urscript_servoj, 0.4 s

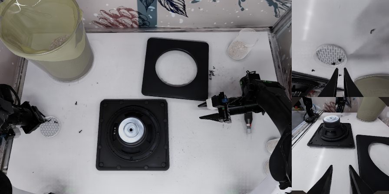R joints -6 118 77 -67 -60 -109, 335 -193 98, -5 88 -48, 100 6 0, 41. L joints 26 106 68 -50 15 -102, 320 414 45, 14 -19 -97, 79 61 0, 15. Camera 147 2 848, 31 1 -95, 0 -100 -1
servoj([-0.0997, 2.0560, 1.3516, -1.1736, -1.0433, -1.9064]) # right
rq_move(145) # right
servoj([0.4576, 1.8517, 1.1946, -0.8662, 0.2593, -1.7780]) # left
rq_move(215) # left

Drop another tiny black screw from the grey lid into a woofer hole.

rq_move(146) # right
servoj([0.4565, 1.8486, 1.1870, -0.8715, 0.2584, -1.7792]) # left
rq_move(217) # left
